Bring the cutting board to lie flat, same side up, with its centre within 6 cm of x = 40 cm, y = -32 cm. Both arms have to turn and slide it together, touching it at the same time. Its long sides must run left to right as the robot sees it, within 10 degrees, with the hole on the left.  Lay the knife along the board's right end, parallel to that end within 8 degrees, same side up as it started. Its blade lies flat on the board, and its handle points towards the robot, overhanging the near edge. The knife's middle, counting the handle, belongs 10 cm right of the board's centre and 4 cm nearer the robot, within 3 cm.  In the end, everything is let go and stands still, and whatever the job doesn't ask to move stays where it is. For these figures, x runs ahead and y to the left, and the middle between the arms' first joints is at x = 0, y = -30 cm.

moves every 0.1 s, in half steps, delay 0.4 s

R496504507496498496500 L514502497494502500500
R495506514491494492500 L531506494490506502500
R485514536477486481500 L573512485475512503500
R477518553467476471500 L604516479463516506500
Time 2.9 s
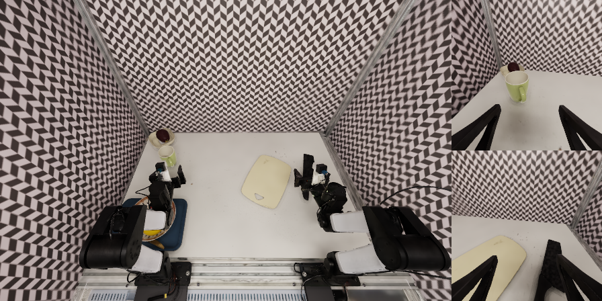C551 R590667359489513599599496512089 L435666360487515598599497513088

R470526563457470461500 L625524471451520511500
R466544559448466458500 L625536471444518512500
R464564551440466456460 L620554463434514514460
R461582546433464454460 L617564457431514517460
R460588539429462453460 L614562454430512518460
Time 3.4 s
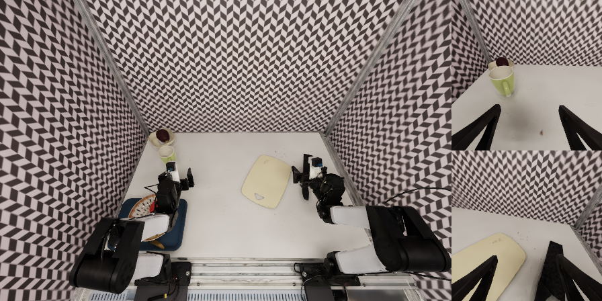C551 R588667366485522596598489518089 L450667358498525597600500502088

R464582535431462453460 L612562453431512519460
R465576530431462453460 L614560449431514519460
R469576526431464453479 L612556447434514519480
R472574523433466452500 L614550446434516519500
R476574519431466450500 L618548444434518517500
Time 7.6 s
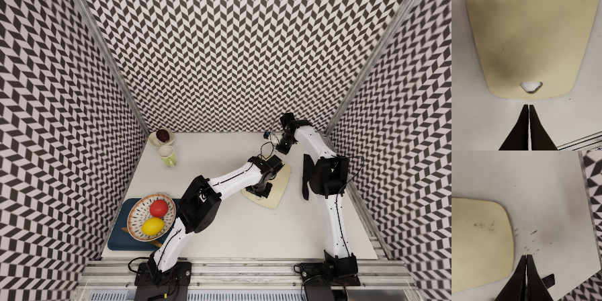C551 R573686401495596527549478585000 L537688337511599510587495452000

R509524508503506503500 L506530500
R507528501501506501500 L500530497
R507530498499506501500 L499530496
R507526498499506501500 L499528496
R507520501 L497526494
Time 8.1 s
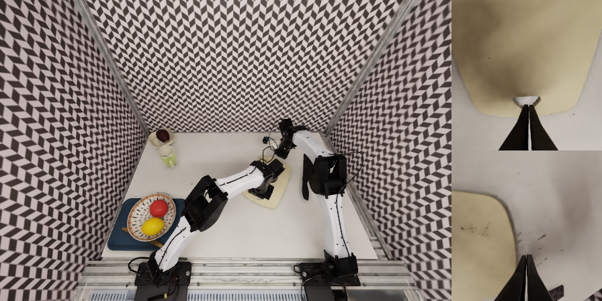C551 R574695400496597525549480585000 L541695339513599511587494451000

R507522498 L496522496
R507522496496506501500 L494520494
R507520496496506501500 L494516494
R507518496496506501500 L496516496
R506518494496504501500 L496516496
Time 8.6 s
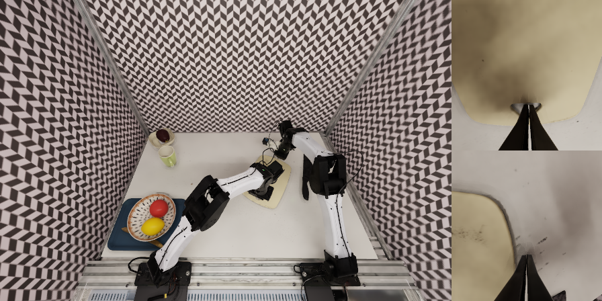C551 R574698400495596527549479584000 L541698339514598512587494451000

R507518496 L496514496
R507518496 L496514496
R506518494 L496510496
R503518494 L496508496
R498516493 L497508497
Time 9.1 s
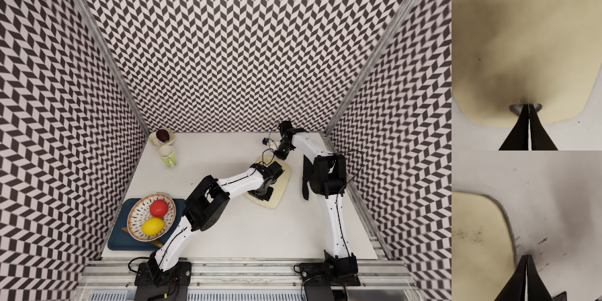C551 R574698400496596527550479584000 L541699339514598511586493450000

R496514496 L496510496
R496512496 L496508496
R497510497 L497508497
R497510497 L496510496
R497510497 L497510497
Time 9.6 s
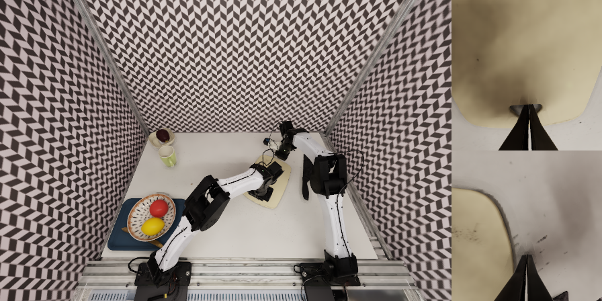C551 R575699400496596526551479583000 L541699339514598511586493449000

R499506499 L497508497
R499504499 L496510496
R499504499 L497508497
R494504492497502500500 L490510496497502503500
R491504483494504500500 L483508495497502506500
R480504461487510502500 L463508492494504509500
R474504438482514502500 L443508490492504514500
R462504419476518502500 L426508487488506519500
R450504399469518500500 L408508486485504524500
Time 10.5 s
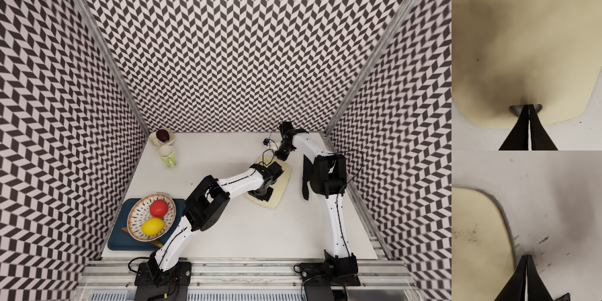C551 R575699400496596526552480583000 L541699339514598511585493449000

R449504398466522501500 L387508482481504529500
R446502392463524503500 L375508479479504533500
R446506386462526502500 L372504482482504530500
R443508381460528503500 L371506484485504527500
R442510382460530503500 L373504491490502521500
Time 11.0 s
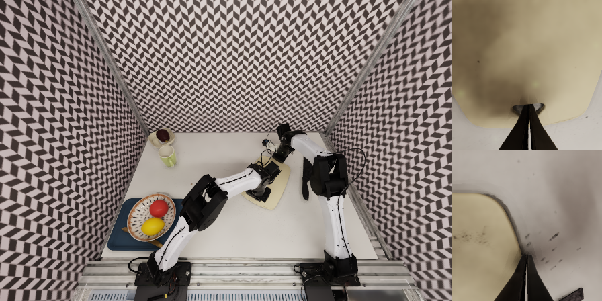C551 R572699395497597524561483578000 L537700338513599508583494444000

R444508385463532503500 L377506501493502518500
R447502391463534503500 L386508515496500516500
R452504395465538502500 L392510526499498513500
R453506402469540503500 L400508540500496511500
R455504403472540503500 L402510550503494511500
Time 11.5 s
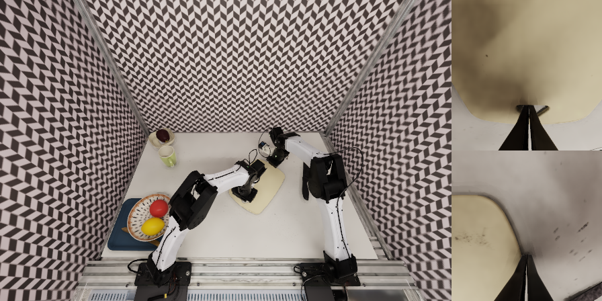C551 R564700385500599516574489567000 L520700335505600500582496442000

R458506409475542506500 L410510561503490511500
R456502413476542507500 L419512569504488510500
R456504419477544506500 L429514579506486511500
R455504426479544507500 L431514597507484510500
R454504427480542509500 L441512607511482508500
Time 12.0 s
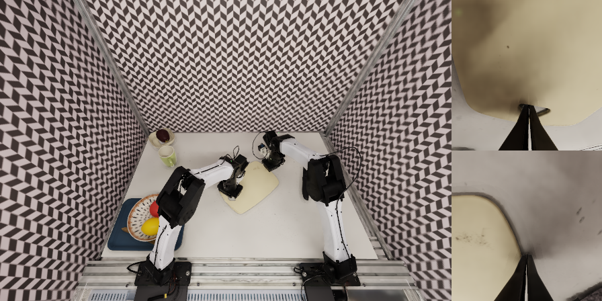C551 R559700378503599511588493546000 L504700340504600496583495444000

R454504430480540509500 L455516595511484505500
R457506436480530509500 L470514574513490504500
R455504440483524509500 L472510587517488503500
R452504440483520509500 L477512581521488498500
R455504443483518509500 L486506567518490498500
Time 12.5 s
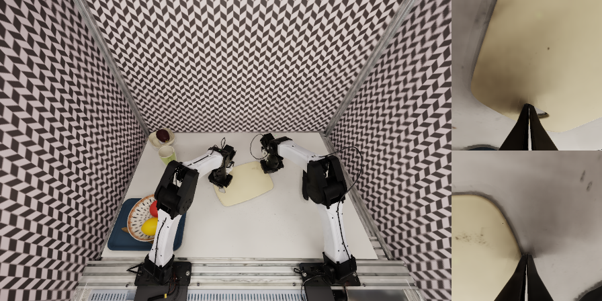C551 R557700372504600509598494519000 L494700351502600495588496452000

R458504448483514509500 L486504572520490497500
R458502448483510509500 L493504565518492495500
R458504451485508507500 L497504555517494497500
R461504454486506509500 L501500548514494497500
R463506455487506507500 L502500547513494496500
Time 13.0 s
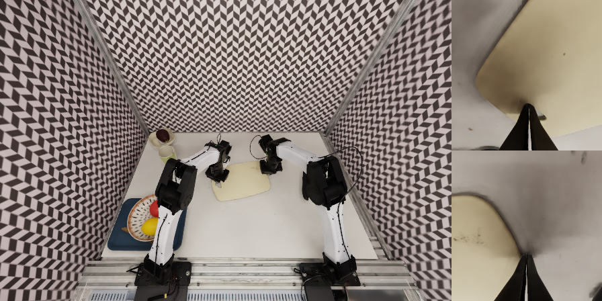C551 R556700370505600507600495501000 L489700359501600498590498456000

R461506457487506507500 L504500545514494494500
R463502458487502507500 L503504540511494494500
R464502460487500507500 L505504530510496496500
R465502461487496507500 L506504525507496496500
R465502461487494507500 L506504525507496496500
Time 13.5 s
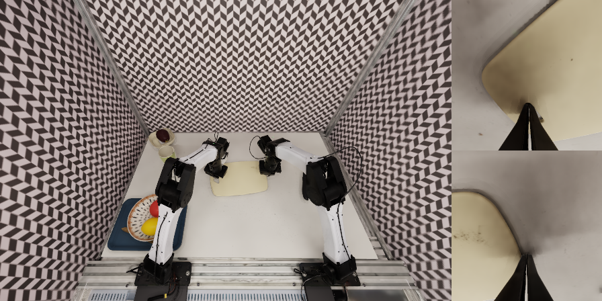C551 R554700368505600506600496492000 L488700366501600504591501459000

R465500461487494507500 L506504525507496496500
R500500500500500500500 L500500500500500500500
L500500500
hold
L497500503
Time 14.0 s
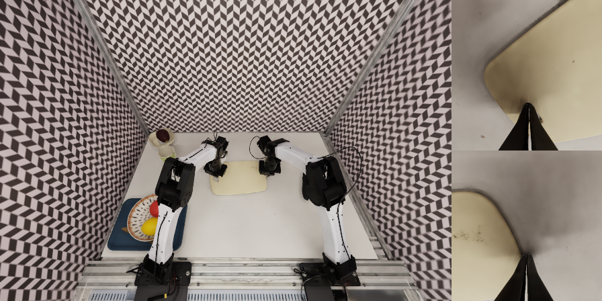C551 R554700368505600506599496489000 L487700367501600506592501460000

L496500501
L496500501
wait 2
R501484499 L500488500
R501470499 L500476500
R521432495 L497440497
R539394491499502501500 L494404497
R582394482501510501540 L474384478504494499500
R625402474503516503540 L453376454506488497500
R652424461501518501540 L432374435508482497540
R656450456499518501523 L423374433511480494540
R641464458497514500515 L425388436511478494540
R625468463500510500500 L431404439510480496540
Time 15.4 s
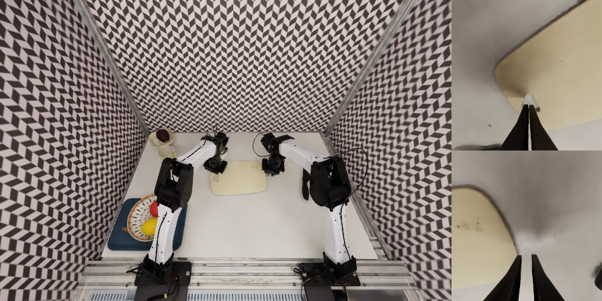C551 R559693366502600502599498486026 L487692367502600506592501460000

R597464474504504501500 L447424449508484497540
R576462479506502500500 L460438455506486497523
R545464491507498498500 L473456468503490500507
R527466495507496498500 L480466475501492499500
R514470497507494498500 L486474480501494499500
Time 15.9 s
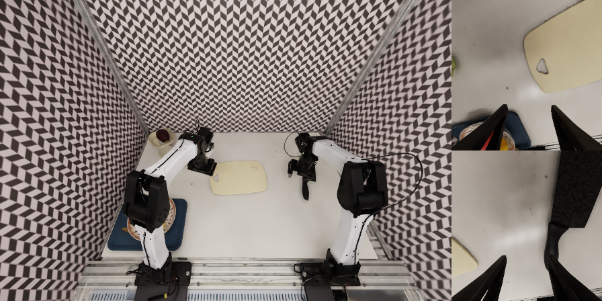C551 R589689357501600496595498469060 L473673356503599513595501470074

R510470498507494498500 L487476482501494499500
R510470498507496496500 L490474485503494500500
R510468501508496497500 L491472486504494499500
R510468501508498497500 L491472486504494499500
R510466501508498497500 L491472486504496499500
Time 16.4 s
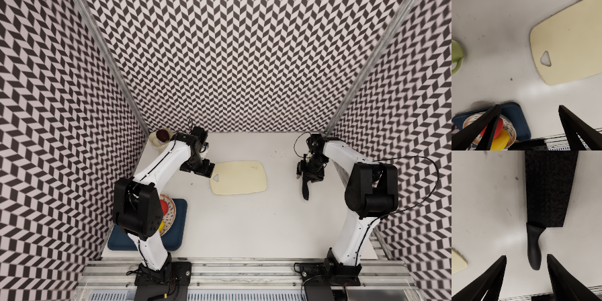C551 R596688355499600496594499467060 L470669353503599513596501472088

R510470501507498496500 L493476490
R508482500 L494486494
R506496497 L497500497
R504502496 L499504499
R504502496 L500504500
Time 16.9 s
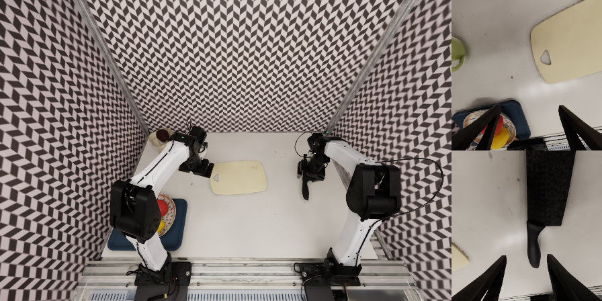C551 R596686356499600499595501468060 L469667352504599515596501474088

R504502499 L500504500
L501504501
L501504501
hold
hold
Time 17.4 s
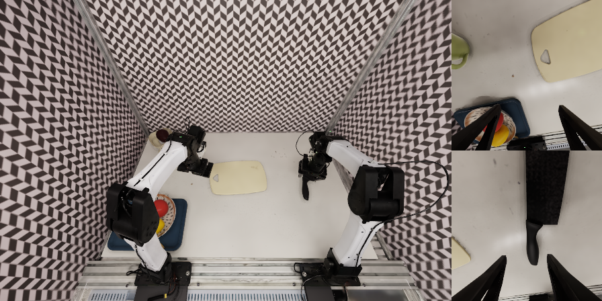C551 R596684355500600500595500469060 L469665351504599515597500475088

hold
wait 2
R499504501
R500504500
R499504499
R499504499
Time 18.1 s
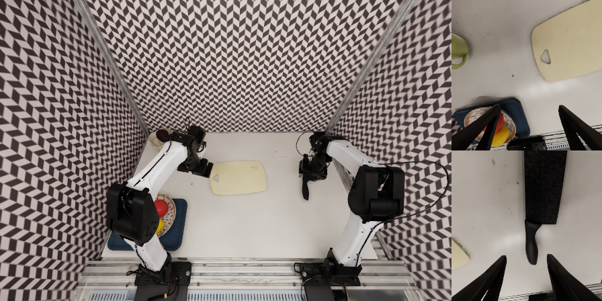C551 R597684355500600500595500469060 L469665351504599515597500475088

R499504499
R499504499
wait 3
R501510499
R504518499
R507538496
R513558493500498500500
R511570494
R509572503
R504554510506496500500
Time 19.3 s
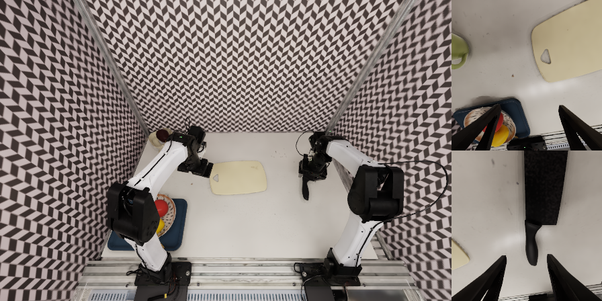C551 R597685355500600500595500469060 L469666351503599515597500475088

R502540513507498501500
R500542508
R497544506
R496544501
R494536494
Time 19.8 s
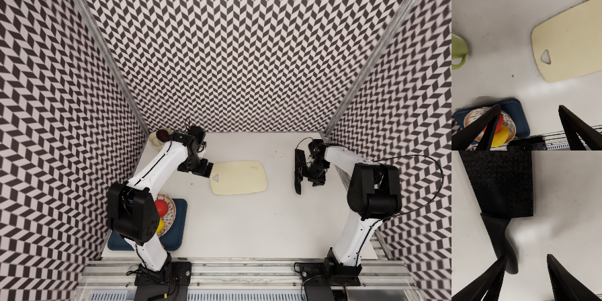C551 R599693353500600498595499469060 L469666351504599515597500475088

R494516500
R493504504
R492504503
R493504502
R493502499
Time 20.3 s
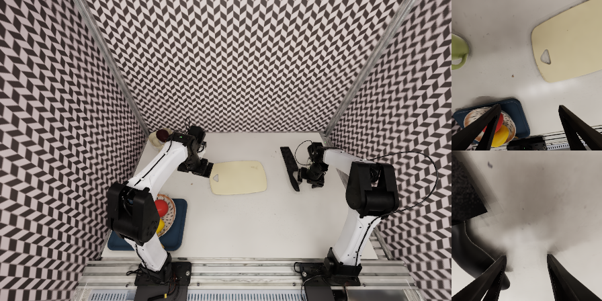C551 R600699354501600498595499469060 L469666351504599515597500475088

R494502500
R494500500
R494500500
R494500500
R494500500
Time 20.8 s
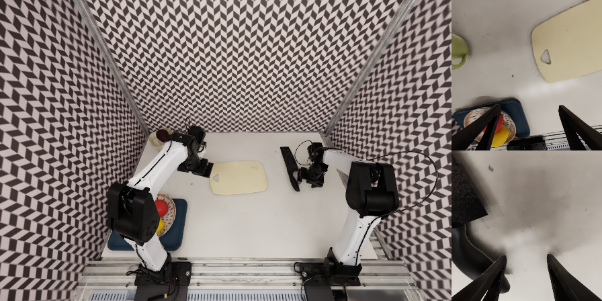C551 R600700354501600499595499469060 L469666351504599515597500475088

R494500500
R496484499
R497468500
R487428507500494500500
R478390517500488500500
R450390546503474500500
R426414559501462499500
R430452544496460499500
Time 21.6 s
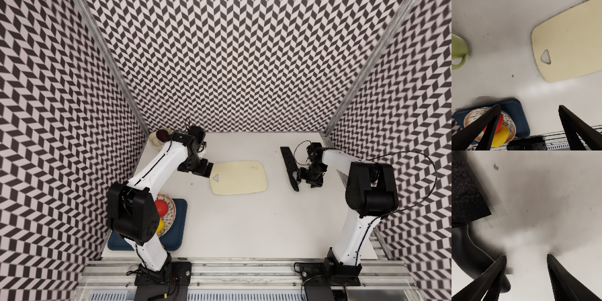C551 R599699354500600499595499470060 L469666351504599515597500475088

R447490523487466496500
R479508499484478496500
R500502494487486496500
R511494497493492496500
R514492500496496496500
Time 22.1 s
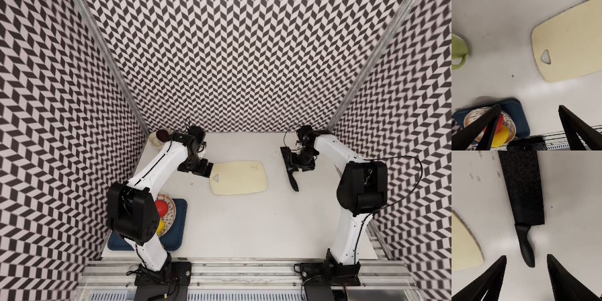C551 R585683367499600506599501488060 L469666351504599515597500475088

R516496501
R514498500
R514498500
R513498501
R510498498
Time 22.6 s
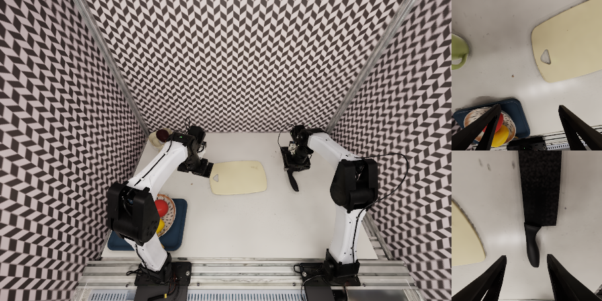C551 R582684367499600502600501495060 L469666351504599515597500475088

R508498500
R508500500
R507500501
R504500501
hold
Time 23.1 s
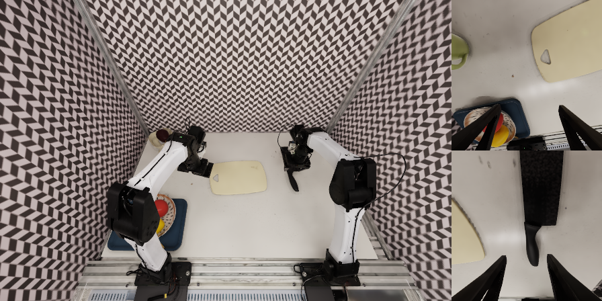C551 R582684367500600500600500497060 L469666351504599515597500475088

hold
hold
R500508500501498501500
R501516499
R503538497501492501500
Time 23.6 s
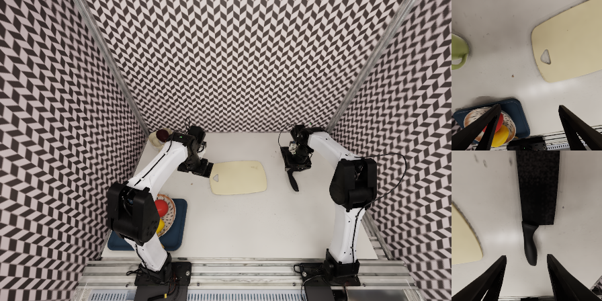C551 R583684366501600499600499496060 L469666351504599515597500475088

R504556493499488501500
R504566496501490501500
R501568501504494501500
R499556507504496501500
R496544510
R497528511506498503500
R497522506
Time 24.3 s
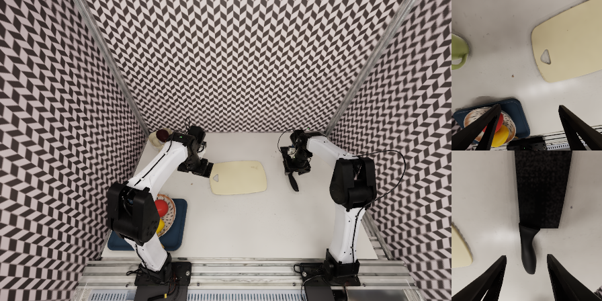C551 R584691365501600498600499500060 L469666351504599515597500475088

R497518500
R499516499
R497514497
R497512497
R496512496
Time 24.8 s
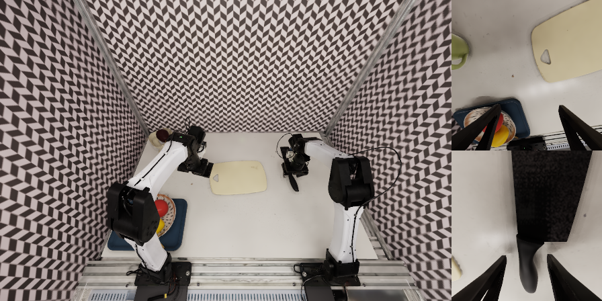C551 R584697366501600500600499502060 L469666351504599515597500475088

R497512494
R497510494
R497506497
hold
hold
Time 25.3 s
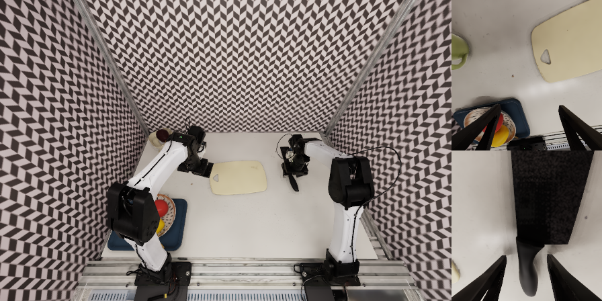C551 R584698366501600500600499502060 L469666351504599515597500475088

hold
hold
R499500499500500500491
R499500499500500500491
R500500500500500500481
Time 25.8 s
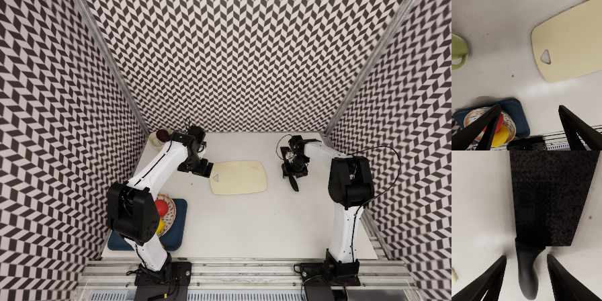C551 R584699366501600500600499502060 L469666351504599515597500475088

R499498501500500500481
R499498501500500500481
R499498501500500500481
R499498501500500500481
R499498501500500500483
R499498501500500500491
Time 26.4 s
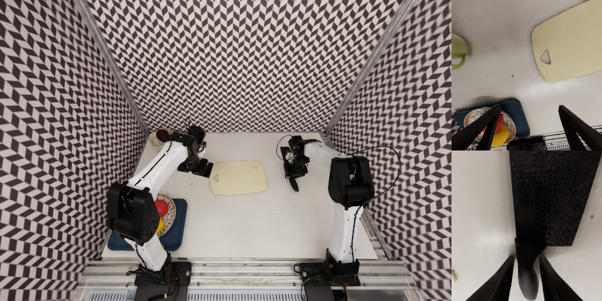C551 R584700365501600500600499502034 L469666351504599515597500475088

R499498501500500500491
R499498501500500500491
hold
R500482500
R500464500
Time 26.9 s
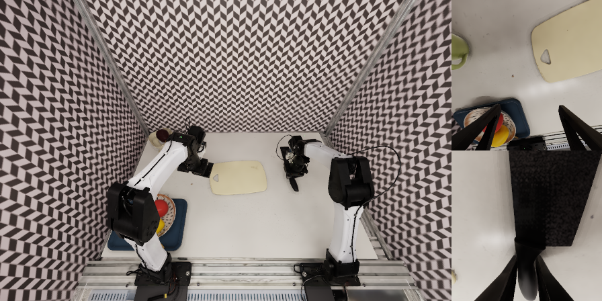C551 R584700365501600500600499502025 L469666351504599515597500475088

R482424493
R463386486
R419396466506498500490
R376412444506496500490
R350434427506494500490
R347456422
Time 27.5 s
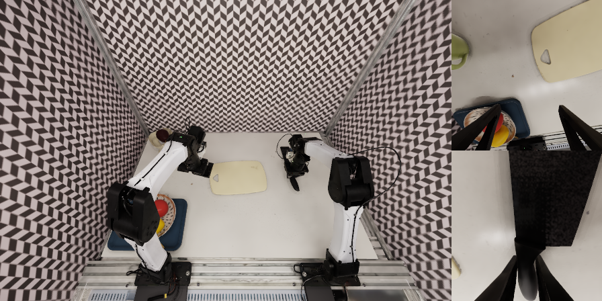C551 R583696365501600497600499502025 L469666351504599515597500475088

R359470422503504500490
R364470427506506500490
R392466442507508501490
R413464458509510503490
R452464481509512503490
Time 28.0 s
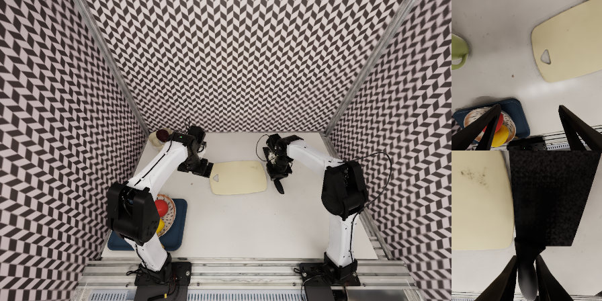C551 R556687354501600497599499512025 L469666351504599515597500475088

R476466499511512503490
R492472506510510501490
R497474506508508500490
R499474507510506501490
R499474507510504501490
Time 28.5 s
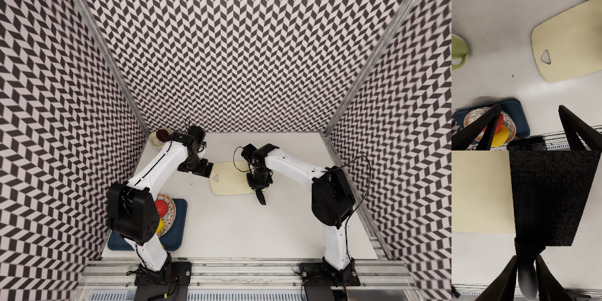C551 R536686342501600496599499513025 L469666351504599515597500475088

R499476507510502501490
R499476507510502501490
R499476507509502503490
R499476507509500503490
R499480507507500501490
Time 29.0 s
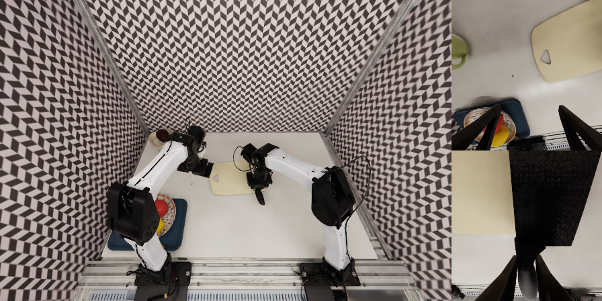C551 R536686342501600496600499510025 L469666351504599515597500475088

R500488506
R500498503
hold
hold
R499510501
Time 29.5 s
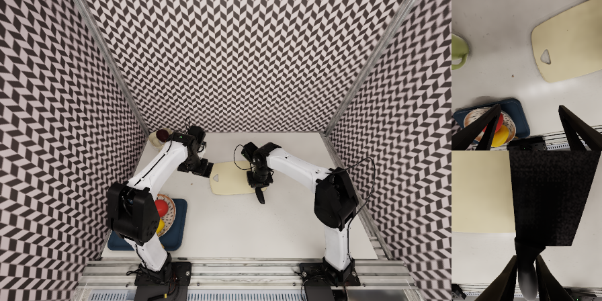C551 R535683343501600499600499509025 L469666351504599515597500475088

R499516501
R499534501
R499552499
R501568496499498499490
R501576496
R499568499
R497562500
R500558500
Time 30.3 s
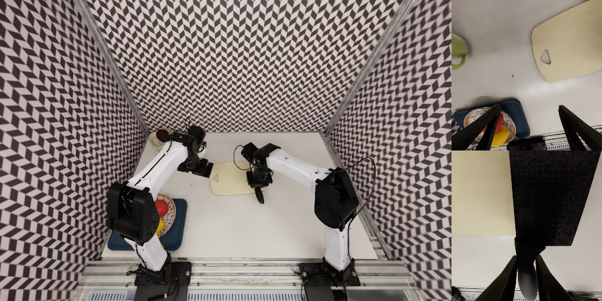C551 R535685343500600501600500509025 L469666351504599515597500475088

R503558494494498497490
R507554493493498496490
R506552491493498496490
R506546491493498496490
R507544490491498494490
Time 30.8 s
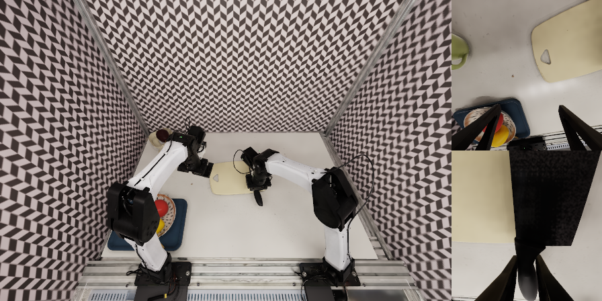C551 R535691343499600503600501509025 L469666351504599515597500475088

R508540489491498494490
R508540489491498494490
R508538489491498494490
R508538489491498494490
R507534490493498496490
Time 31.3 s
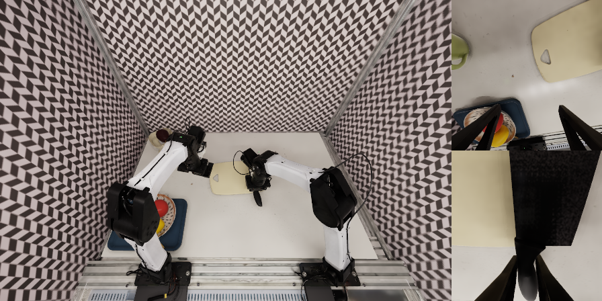C551 R534693344498600503600501509025 L469666351504599515597500475088

R506522491494498497490
R501506499
hold
hold
hold
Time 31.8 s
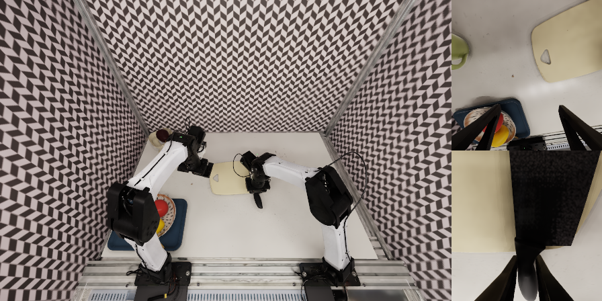C551 R535697343501600500600499510025 L469666351504599515597500475088

R500498500500500500524
R500498500500500500524
R500498500500502500516
hold
hold
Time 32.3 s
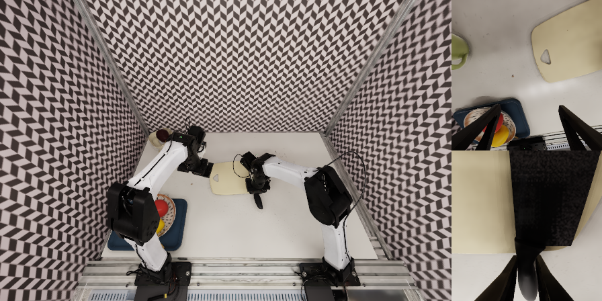C551 R535698342501600500599499510028 L469666351504599515597500475088

hold
R500486500
R500472500
R500432500
R504398499
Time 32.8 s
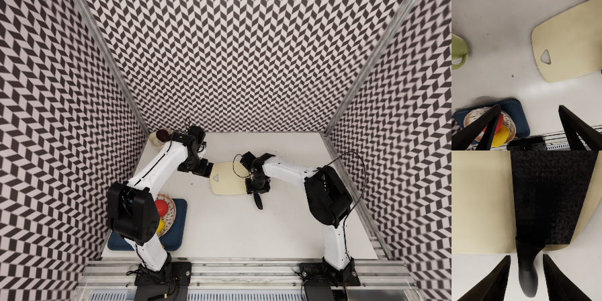C551 R535698342501600500599499511048 L469666351504599515597500475088

R531376502507504501500
R559368502516506501500
R588372504523508500540
R602382513525510497540
R602402513524510495521
R594416510523508494500
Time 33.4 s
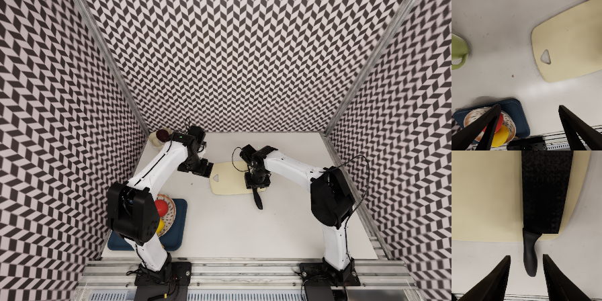C551 R535685345499600503599500510048 L469666351504599515597500475088

R575436506517504494500
R559448502515502496500
R540466499510500496500
R528478497507500496500
R518488495
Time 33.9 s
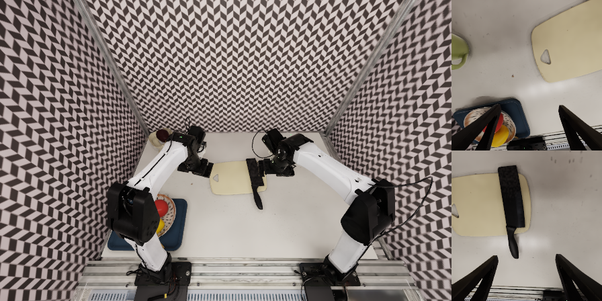C551 R551664349498598520600502502087 L469666351504599515597500475088

R514490494
R514490494
R514490494
R513490496
R510490496
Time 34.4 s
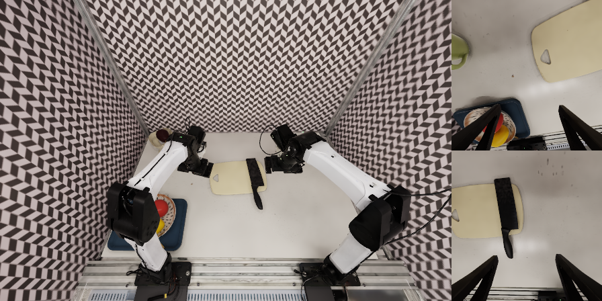C551 R556659350499597524600500501087 L469666351504599515597500475088

R506494497
hold
hold
hold
hold
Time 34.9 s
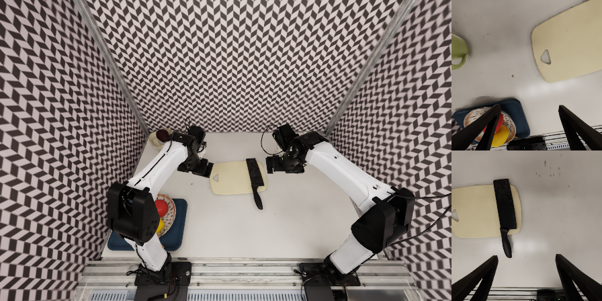C551 R557658350500597526600500501087 L469666351504599515597500475088

hold
hold
hold
hold
hold
